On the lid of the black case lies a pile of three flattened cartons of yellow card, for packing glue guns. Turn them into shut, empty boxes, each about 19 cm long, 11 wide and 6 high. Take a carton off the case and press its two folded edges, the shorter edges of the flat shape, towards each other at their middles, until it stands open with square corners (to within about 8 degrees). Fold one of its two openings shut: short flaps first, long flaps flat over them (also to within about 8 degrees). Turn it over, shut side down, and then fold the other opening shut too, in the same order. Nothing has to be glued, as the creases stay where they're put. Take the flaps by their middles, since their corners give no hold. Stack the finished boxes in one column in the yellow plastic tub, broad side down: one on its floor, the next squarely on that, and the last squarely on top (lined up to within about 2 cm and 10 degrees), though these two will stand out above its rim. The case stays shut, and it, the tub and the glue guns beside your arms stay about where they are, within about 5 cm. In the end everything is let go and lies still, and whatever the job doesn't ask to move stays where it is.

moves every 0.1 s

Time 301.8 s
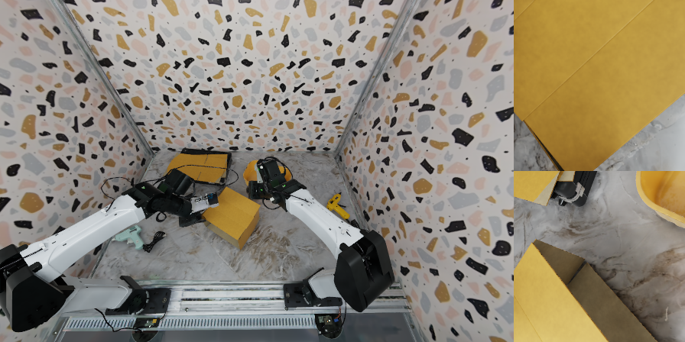C551 R496656350454574550589538525037 L451662324536591520530509405043

R499533514509463487490 L500489495558515506511
R494537510510463488486 L502487497558513505516
R491540506510463489491 L504486497557512503510
R489543498509465490487 L506489502554509502515
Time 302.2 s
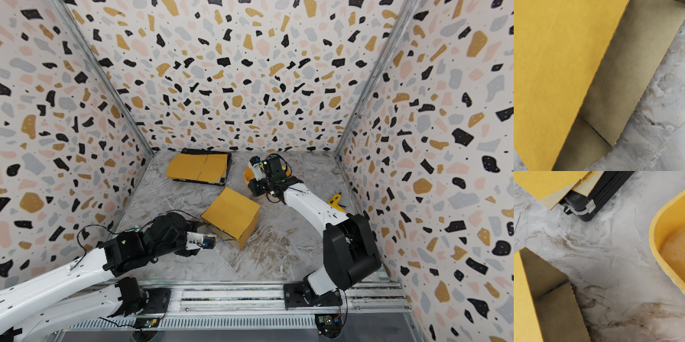C551 R495660360446569548579522557020 L454664309544576549499555416063

R490547492507466490491 L508491507551506500510
R491552485505469490491 L512495515548504498513
R492555482503471491495 L514498519546503497508
R494552480500475492492 L513492524539500494508
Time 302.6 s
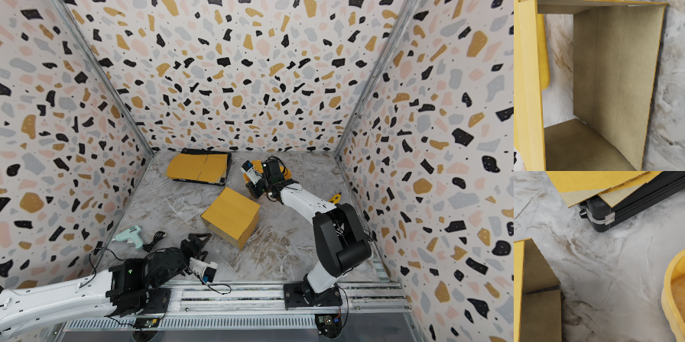C551 R490665363438564545561503579004 L458673302553556564476582448080

R497547480497479493500 L512483525534498491500
R500540479493486494500 L509472526524494488500
R503537477490490495500 L504469523517493487500
R505537475487494496500 L500468521512491487500
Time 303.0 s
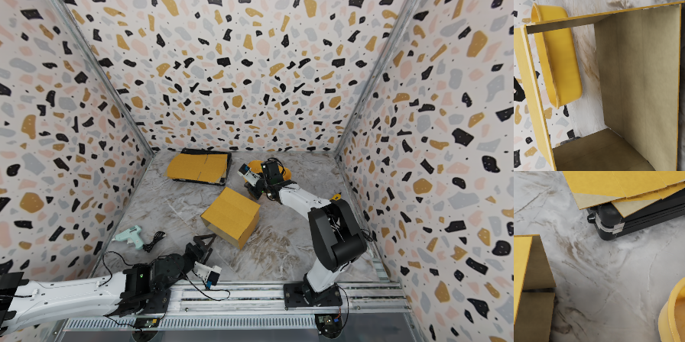C551 R488668364434561544549491587000 L462674304558540570473591470084

R505538475485495496500 L496475520508490489500
R506539474483496496500 L493483518506490492500
R506539474483496496500 L492486518504489493500
R507536476484497496500 L493489515504491493500
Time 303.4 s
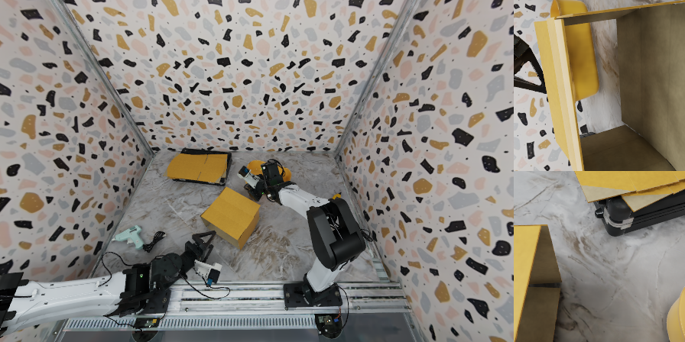C551 R488671362433563540547494588000 L462671306558535574477594473084

R507529479486498497500 L495491512502493494500
R505518485490499498500 L498494507501496496500
R503510489493500498500 L500495503500498497500
R502507492495500498500 L502497501
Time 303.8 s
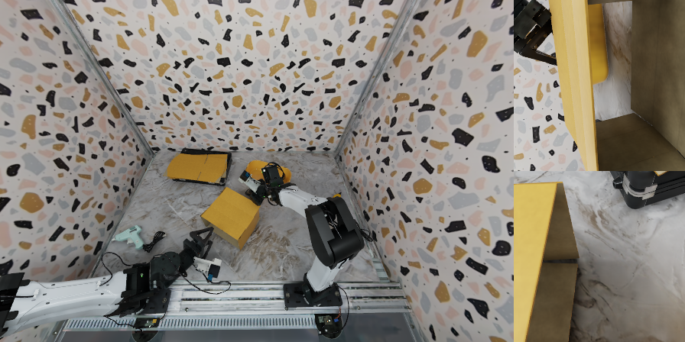C551 R489676359434567534545500589000 L460669308555531577482595475084

R502505495496500499500 L502499500
R501502498
hold
L501498499
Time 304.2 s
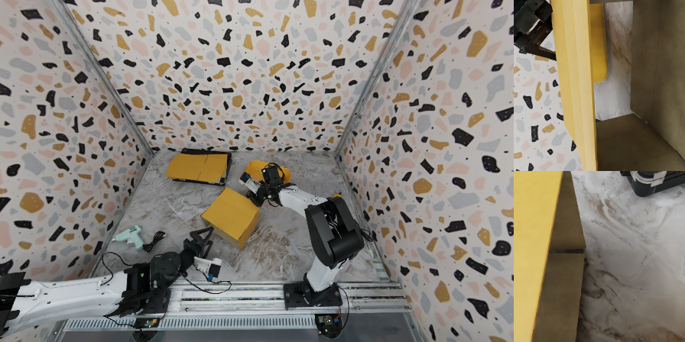C551 R490678357435569531545503589000 L461669308555531578483595474084

R499498502 L501498499
R499498502
R499498502
R499498502
R499498502
R499498502
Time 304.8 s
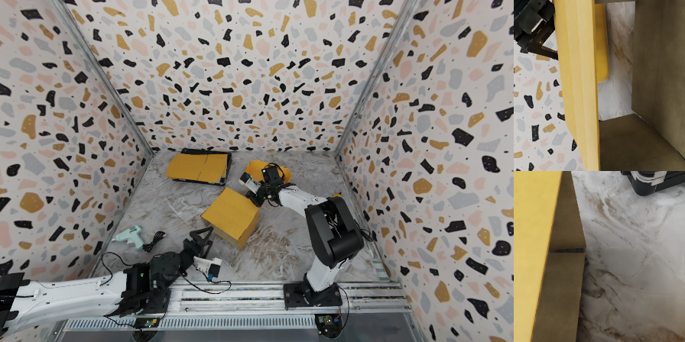C551 R490678357435569531545503589000 L461669308555531578483595474084

R499498502
R499497502
R499498502
R499498502
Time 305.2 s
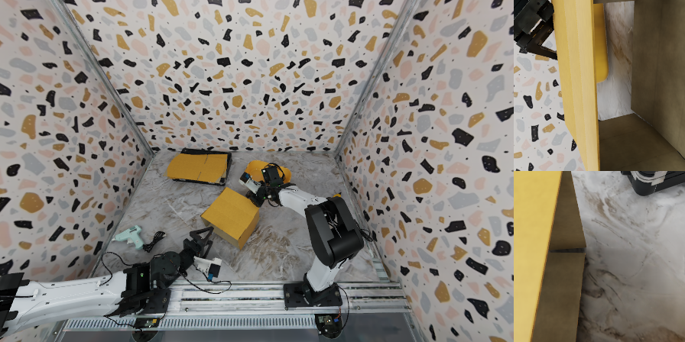C551 R490678357435569531545503589000 L461669308555531578483595474084

R499498502
R499498502
R498498501 L506500506502500499500
R496498499 L512499512503499498500
R494498497501499500500 L521497521505499497500
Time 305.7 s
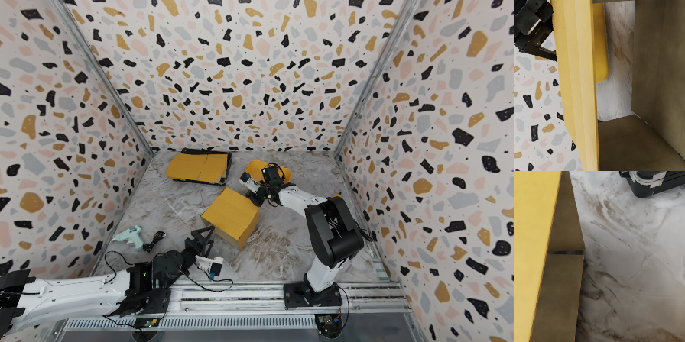C551 R489678357434569532545502589000 L461669309554531578483595474084

R493498496 L527493529507499495500
R491498494 L530489532509500492495
R491499493501499499500 L532483533511500489495
R494499495 L529484531511501489473
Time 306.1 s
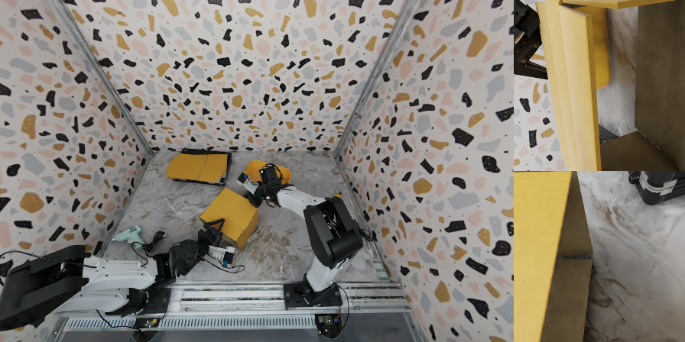C551 R487677356433568531543502590000 L470674320552529580483596476074

R497499496 L526486529511502490475
R500499497 L519489524510502491474
R500500498 L516492519509502493486
R500499498 L511492513507502494483
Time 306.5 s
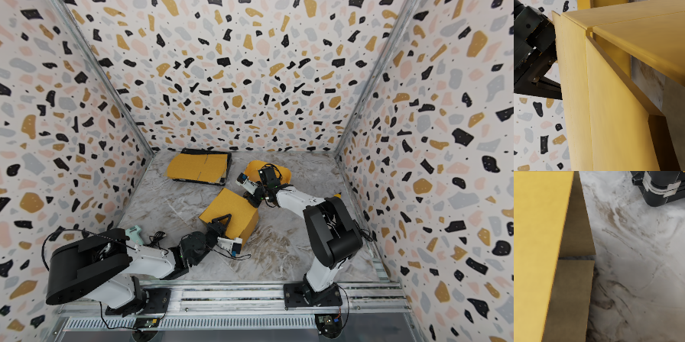C551 R486677356433568531543502590000 L476674328553521582488598482040

R500499498 L507492509506502495490
R501499498 L503492505504501497463
R501499498 L501495502503501498468
R501498499 L500495500503501499487
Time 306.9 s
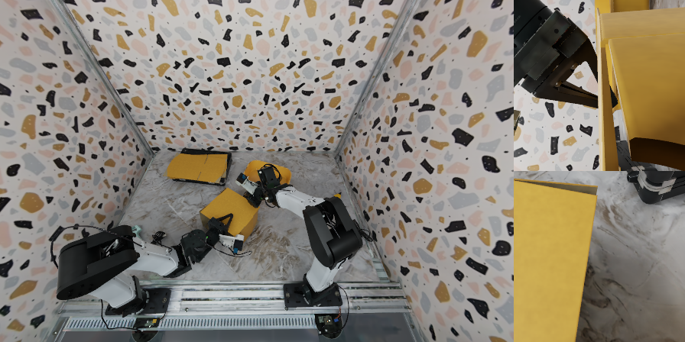C551 R486678356435569532544500590000 L477671330554516582493599485002

R502498500 L498499498
R505498504 L497499498
R507498507 L497499498
R505498505 L497499498
R504498505 L497499498
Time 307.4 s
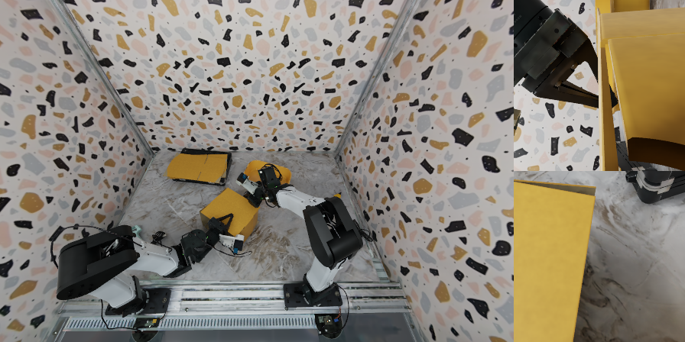C551 R487678357435569532545501589000 L477671330554516582492599486002

R502498504 L497499498
R501498503 L497499498
R501499503 L497500498
R502499503 L498501499
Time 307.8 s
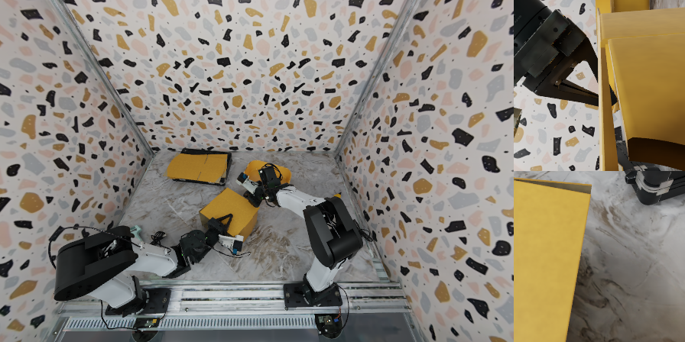C551 R487677357434568532544501590000 L477671329555516582491599486002

R502500503
R502502501
R500504499
R500505499
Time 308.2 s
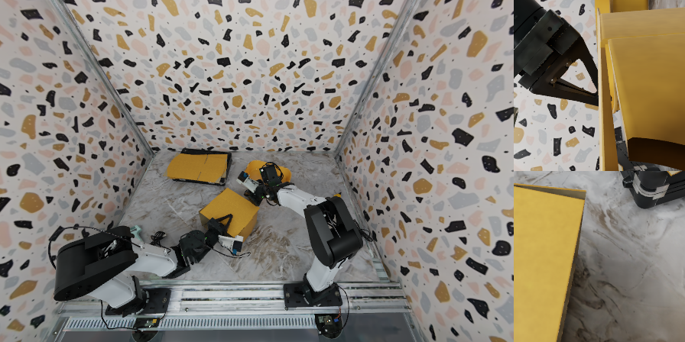C551 R487676357434568532544501590000 L477671329555516582491599487002

R500504500
hold
hold
hold
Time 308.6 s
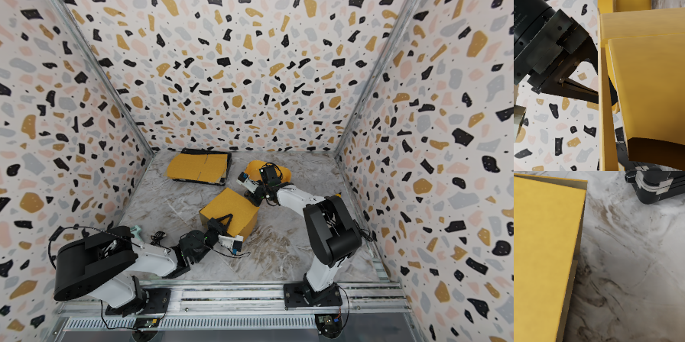C551 R487677357434569531543501590000 L477670329555515582492599487002

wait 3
R504495503501499505500
R509491505503497509500
R517482510507494517500 L500500500499501500499
R522476512510491524500 L500498500
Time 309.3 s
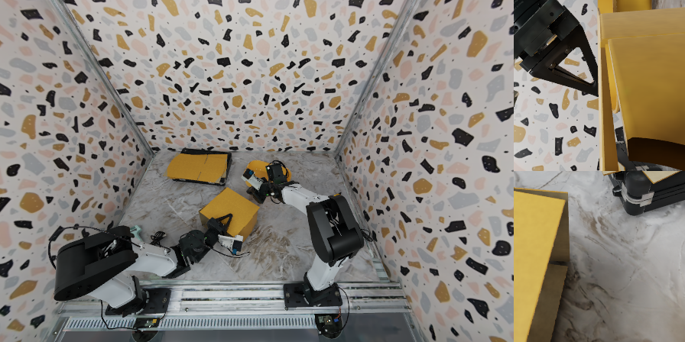C551 R492674361427561532543503590000 L477670329555515582492599487002

R522470508512487529500 L501488500500507500499
R519465505514484532500 L502478499501512499499
R509457497515482535500 L501464500502520498499
R503450490516481536500 L502458498502526498499
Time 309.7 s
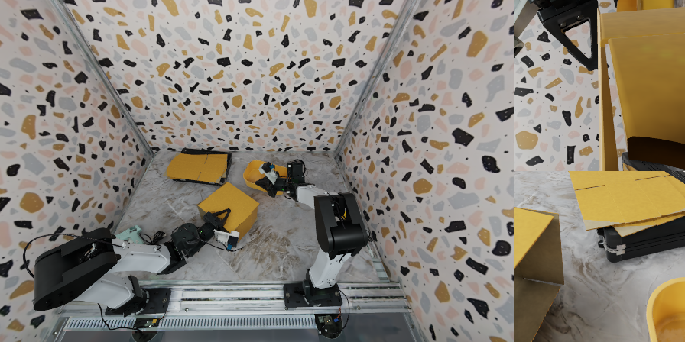C551 R500665366412536532536504593000 L475663331561512579495599489002

R497452485513483532500 L501462499502530499499
R495456484512485526500 L502465498501533500499
R495467486509489517500 L498468501501536500499
R497478488506493510500 L494468501501538500499
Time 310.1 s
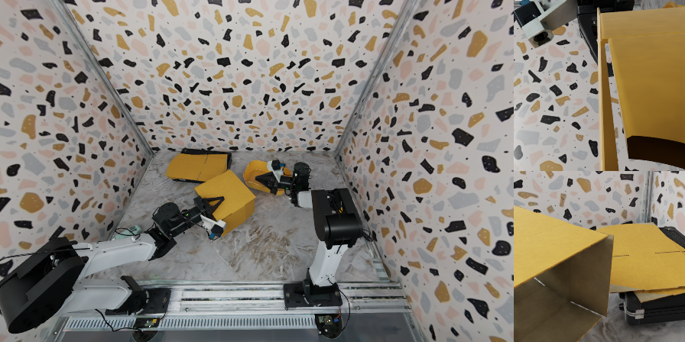C551 R500653364402505521521502598000 L469649338579505561497600495002

R498486490503496505500 L491468500501538499499
R499495493501499503500 L492469497501538499499
R499501495 L496480493499534500499
R500504496497501501500 L498490492498529501499
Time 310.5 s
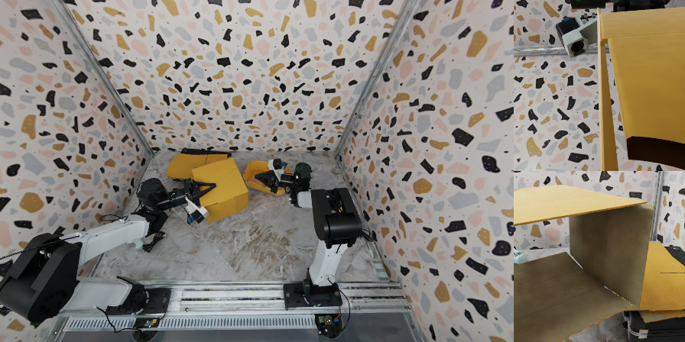C551 R499649363402501518518498598000 L464637343593500537500600501002

R500506497497501501500 L502499488496521501499
R500505498497501501500 L504502489496513501499
R500503500 L504502492496508501499
L503502496496504501499
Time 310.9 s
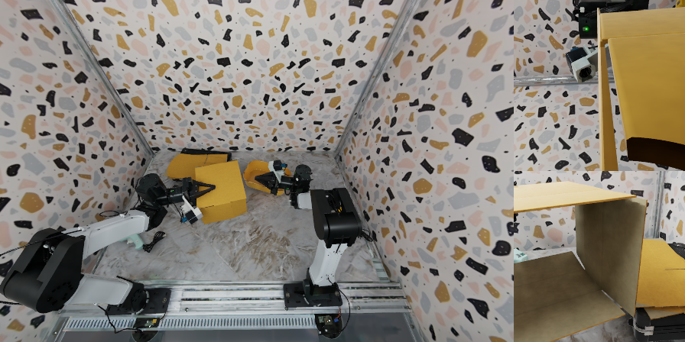C551 R499650362402500518518501598000 L464637340597500524500600501002

L503501499496503501499
L502502500496502501499
L502501501497501501499
L502502501497500501499
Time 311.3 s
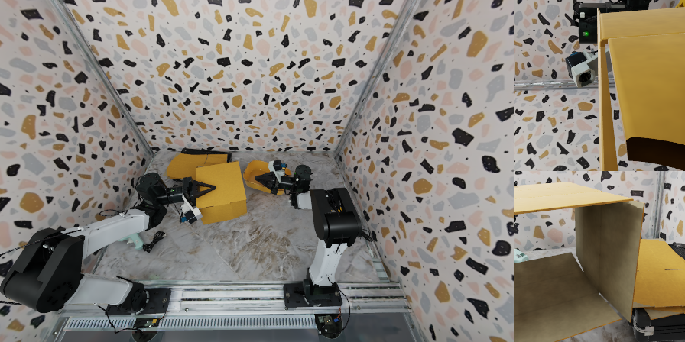C551 R499651362402500518518501598000 L464637340597500523500600499002

L501502501
hold
hold
hold
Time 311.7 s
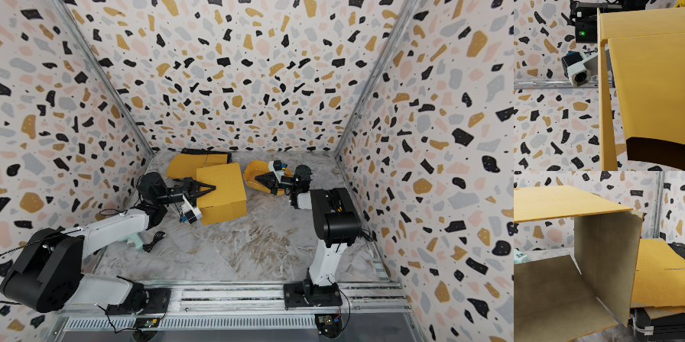C551 R499651362402500518518501598000 L464638340597502523499600497002

hold
hold
R495500507
R490500515
R479499531
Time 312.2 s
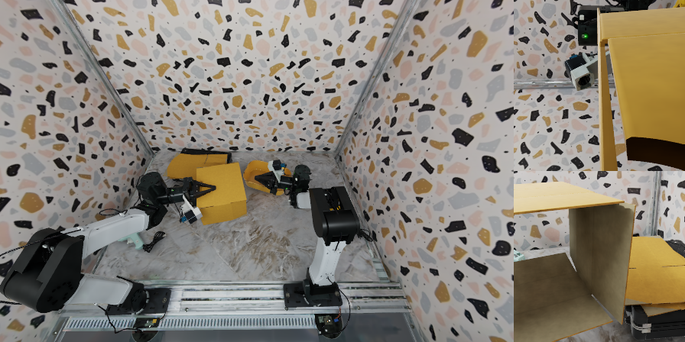C551 R499652363402500519519502598000 L464638340597502523499600497002

R469496543
R463495545
R462498542
R463499528
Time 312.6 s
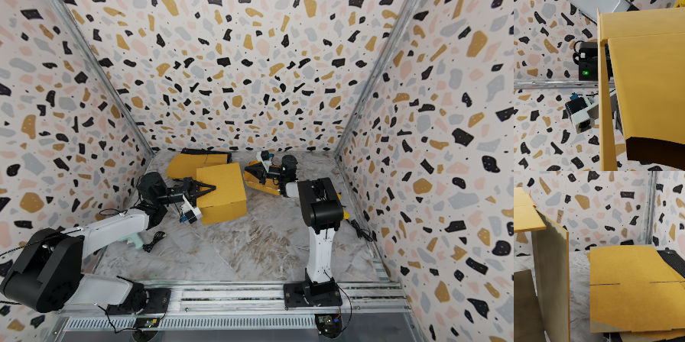C551 R487652377402500518518501598000 L464638340597502523499600497002

R462499517
R467498499
R472496489
R485496477
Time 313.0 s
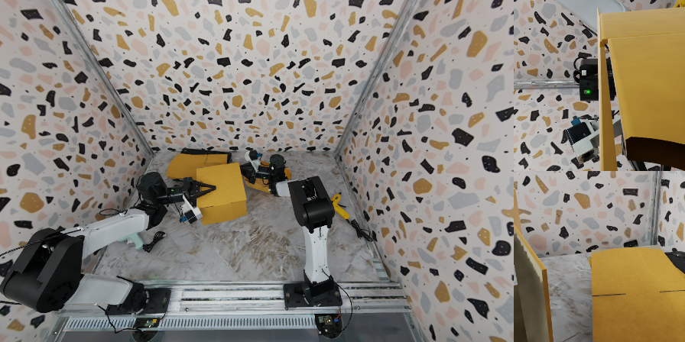C551 R476655376402502518518505598000 L464638340597502523499600497002

R495494467
R498484461505501500500
R494473460509500501500
R484470464511499502500
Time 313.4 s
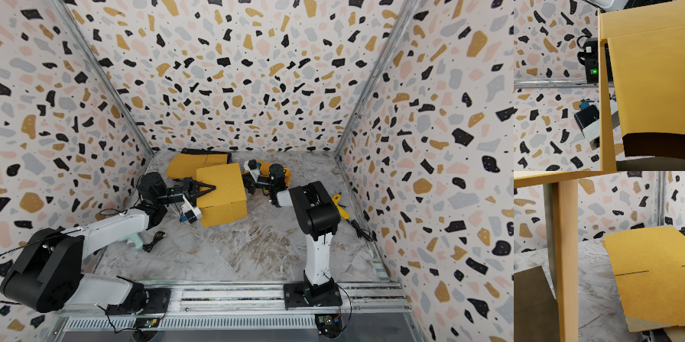C551 R477658366403505522522509597000 L464638340597502523499600497002

R476474465510498502500
R475478472509497502500
R479483474507495502500 L502498499
R495486476506494501500 L503496498503501499499
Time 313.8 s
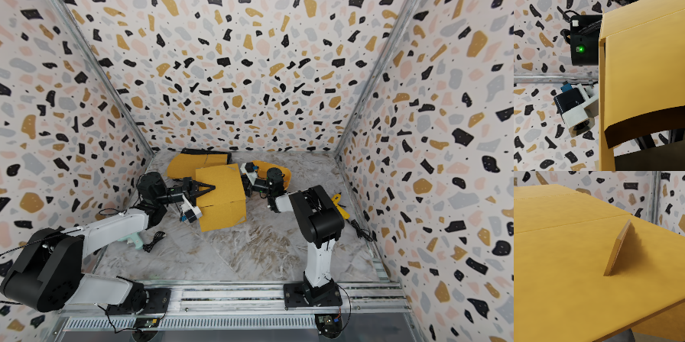C551 R474654363404503526526504596000 L464639341597503524498600494002

R509489476504493501500 L502495498503501499499
R525490472503492500500 L502494498504501499499
R537489470503492500500 L499494500504500499499
R539488457504492501500 L498497502
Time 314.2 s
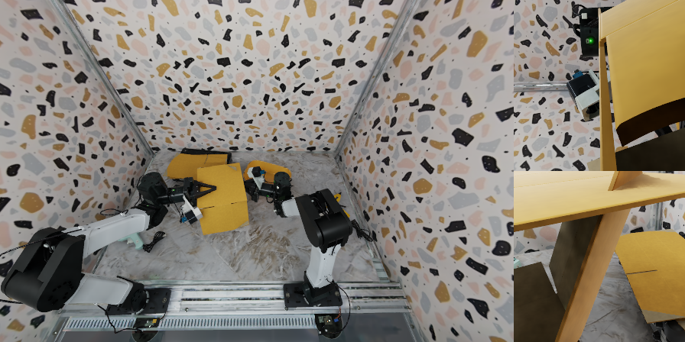C551 R483656357403504525525507597000 L465637339598501521500600499002

R537484449506493501500 L498500502
R529481438508493502500 L498504502497499501499
R524480433508493502500 L499505501497499501499
R518481432508494502500 L499505501496499501499
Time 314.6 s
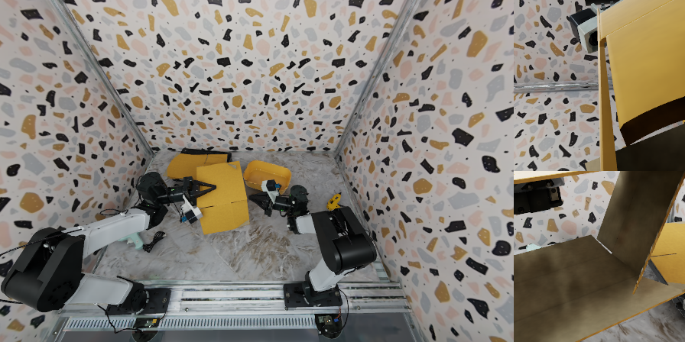C551 R494655338403503523523507597000 L465636339598500522500600501002

R513484434507495501500 L499505501496500501499
R504486445506496501500 L499505500497500501499
R497490453505497501500 L499504500
R485495469 L499503500
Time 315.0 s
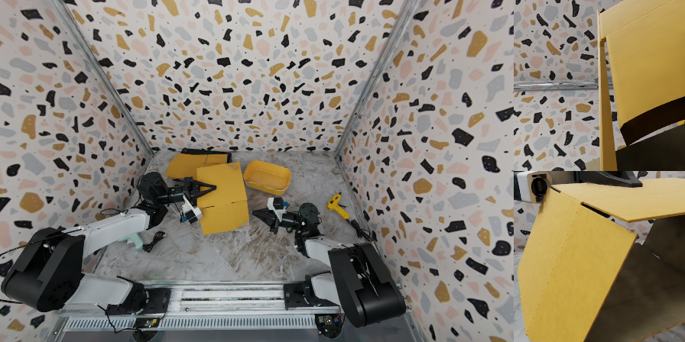C551 R497651322402500521521501598000 L465637340598501522499600499002

R476498479
R473498500
R476498515
R480496531501503500500
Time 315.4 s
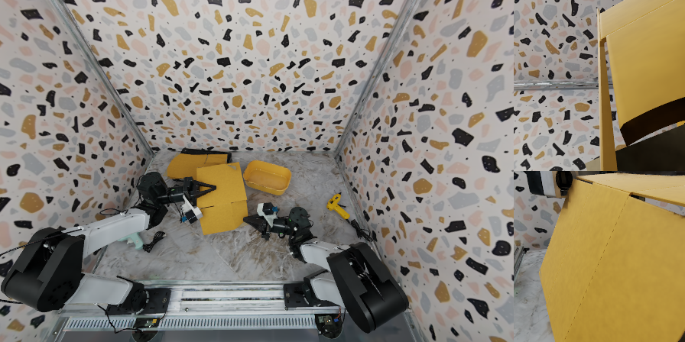C551 R488654318401503517517505598000 L465637340597501522499600498002

R482490540504503501500
R480485540506502501500
R476483535507501502500 L501500498
R474483524508500502500
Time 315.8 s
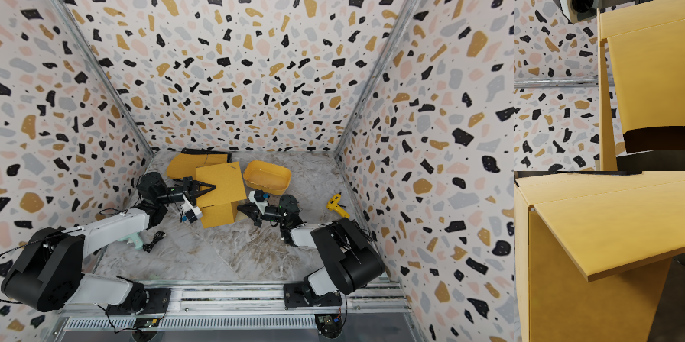C551 R482654330402504519519506598000 L464637340597501523499600498002

R475487517506500502500
R489488512506500502500
R501488511506500502500
R520487517506500502500
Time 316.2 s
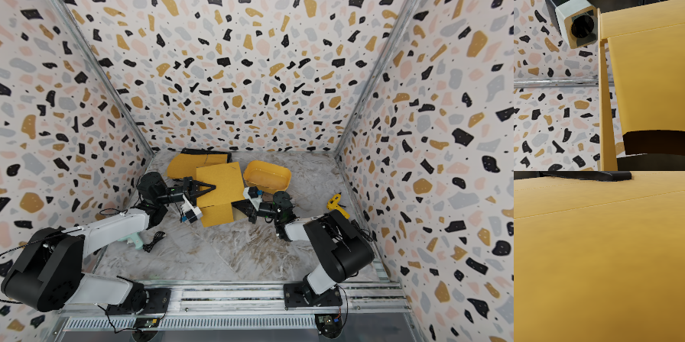C551 R479654333402504519520506598000 L464637340597501523499600498002

R534486523506500501500
R537481532506499501500
R532477533506496501500
R519479528504493501500
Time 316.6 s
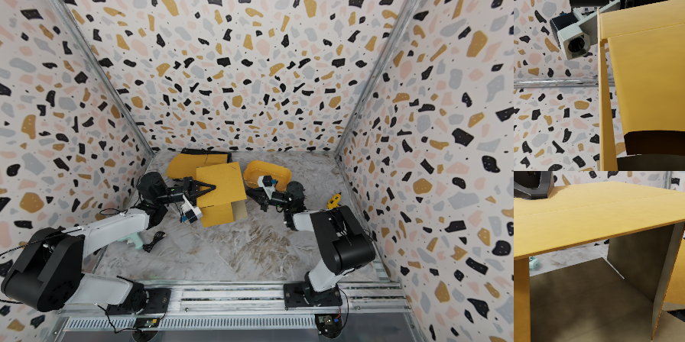C551 R491650346403501525525502597000 L464637340597501523499600498002

R511484521502493500500
R504490509501493500500
R500493501500494500500
R498495497500495500500
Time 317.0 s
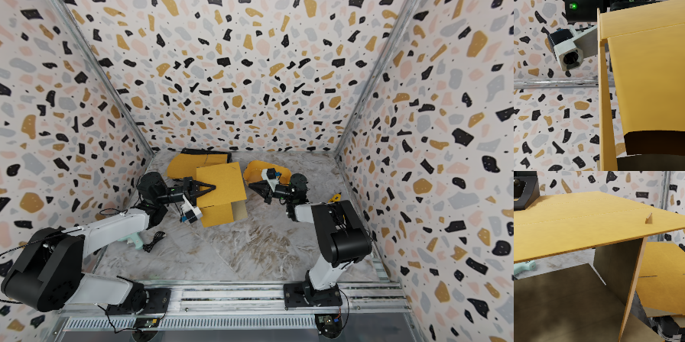C551 R493648350402501522522501598000 L464637340597501523499600498002

R498494498500496500500
R498494499
R499494500
R499494500
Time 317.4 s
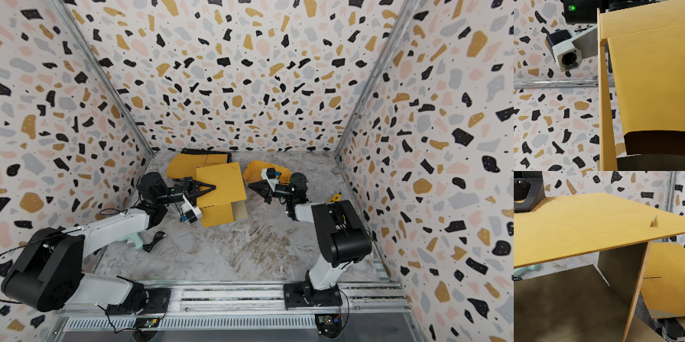C551 R493648350402501520520501598000 L464637340597501523499600498002

R499496499
R500498499
hold
hold
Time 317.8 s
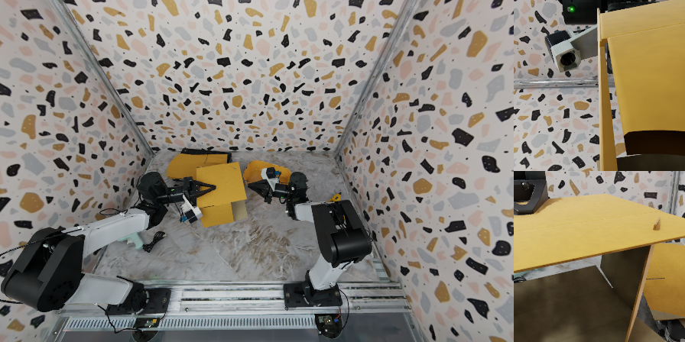C551 R493648350402501518518502598000 L464637340597501523499600498002

hold
R500498500
R500498500
R500498500
R500498500
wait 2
R498501508
R495504515
R490511529
R486521538
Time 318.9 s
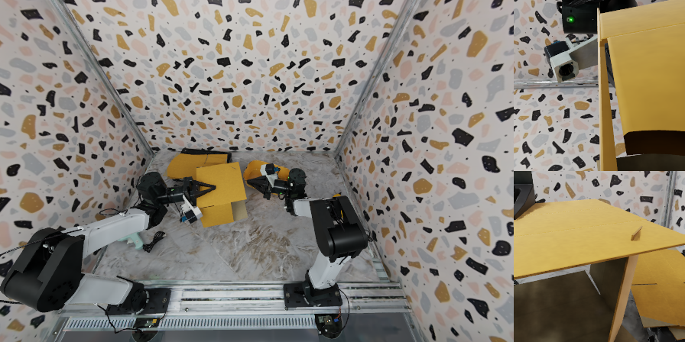C551 R491647356402500518518500598000 L464637340597501523499600498002

R480524537
R476521530
R470514516
R466511508
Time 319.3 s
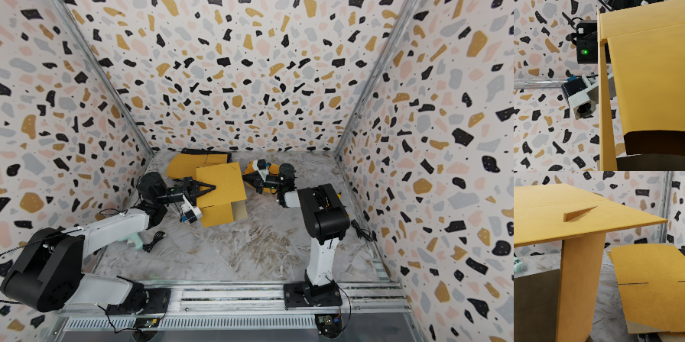C551 R483652364401501517517502599000 L464637340597501523499600498002

R467509499
R470509496
R475509497500504499500
R477510498500504499500
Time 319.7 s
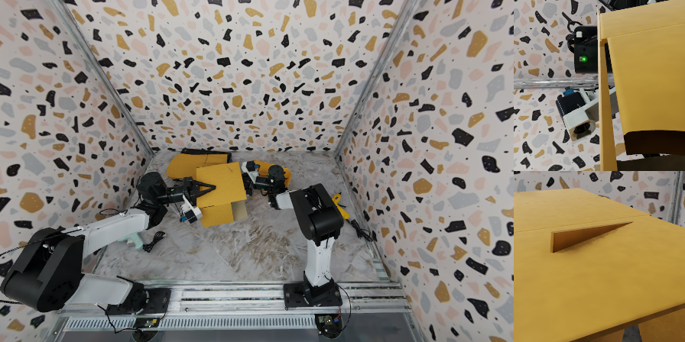C551 R473652361401500517517501599000 L464637340597501523499600498002

R481510500500503499500
R486510502
R500510505
R511510507
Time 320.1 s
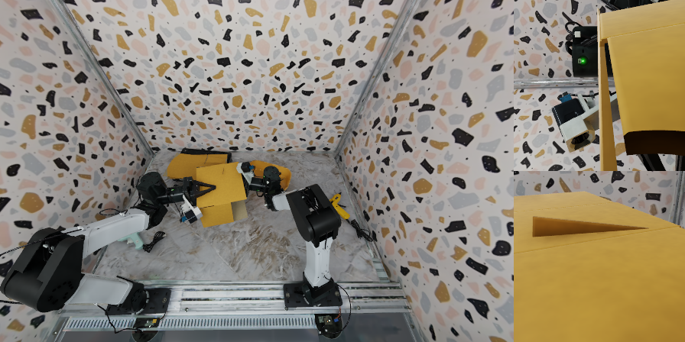C551 R470652360401500517517501598000 L464637340597501523499600498002

R528510508
R542510507
R547506498
R543502486
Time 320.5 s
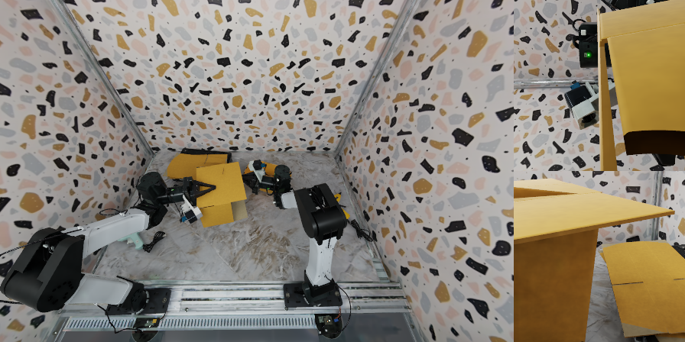C551 R483654365403502523523504597000 L464637340597501523499600498002

R532489469502496500500
R525479459504496500500
R518479459504496500500
R513485465502497500500
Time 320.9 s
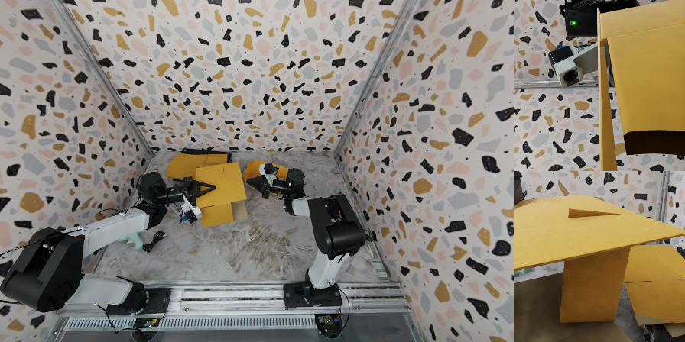C551 R491647355402500521521500598000 L464637340597501523499600498002

R508497480
R504506489497499499500
R502509494497499499500
R502509495497499499500
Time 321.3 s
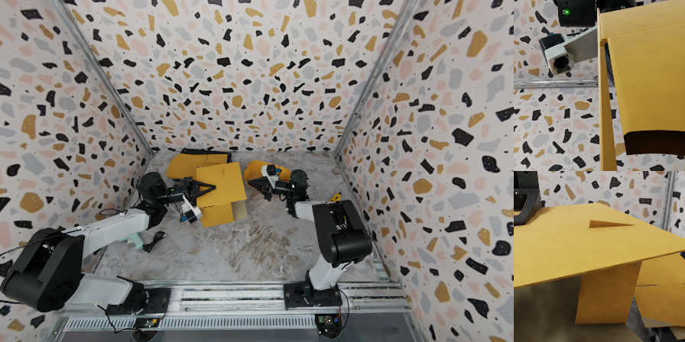C551 R493645352402500519519500598000 L464637340597501523499600498002

R502508495
R502508496
R501506497
R501503498
